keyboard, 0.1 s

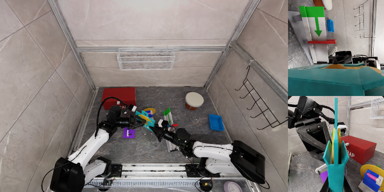R 47 681 323, -85 1 53, 53 4 85, 17. L -10 663 337, 96 25 10, 26 -95 -16, 45. Camera 901, 0 77 64, 100 0 0

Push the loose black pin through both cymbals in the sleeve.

R> s1 x17 L> a1 f1 s2 e1
